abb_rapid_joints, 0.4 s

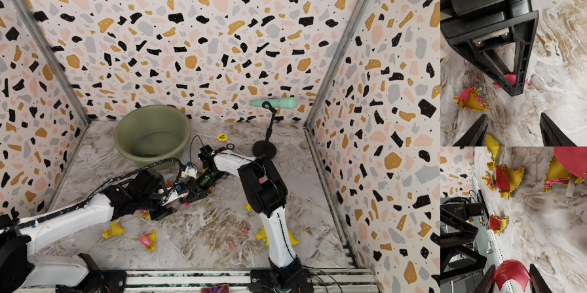R joints 32 124 87 -55 -59 -8, 256 25 74, -47 71 -52, 38 -37 -85, 36. L joints -42 75 45 -26 6 27, 230 72 102, 35 -45 -82, -91 -37 -19, 57. Camera -161 -72 876, 65 -4 -76, -2 -100 3
T_ROB_R: MoveAbsJ [32.3,124.1,86.9,-54.7,-58.8,-8.0], vmax, fine, tool0;
T_ROB_R: g_MoveTo 35.9;
T_ROB_L: MoveAbsJ [-41.8,74.8,45.4,-26.5,5.6,27.3], vmax, fine, tool0;
T_ROB_L: g_MoveTo 56.6;

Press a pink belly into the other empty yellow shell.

T_ROB_R: MoveAbsJ [32.4,124.1,87.1,-54.9,-59.0,-8.0], vmax, fine, tool0;
T_ROB_R: g_MoveTo 0.0;
T_ROB_L: MoveAbsJ [-42.4,74.6,45.8,-23.8,6.1,28.3], vmax, fine, tool0;
T_ROB_L: g_MoveTo 56.5;
